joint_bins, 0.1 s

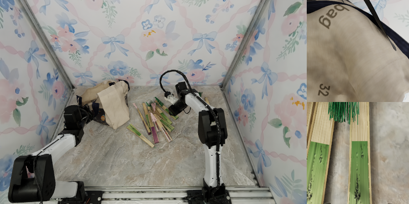R joints 12 126 102 -48 -11 -29, 479 -176 52, 25 24 -94, 67 -74 -1, 51. L joints 3 80 39 22 -4 -117, 426 330 178, 94 10 -33, 25 47 85, 7. Camera -120 -40 889, 63 0 -78, -1 -100 0

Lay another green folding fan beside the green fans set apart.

128 129 126 130 128 128 140 128 128 128 128 128 128 0
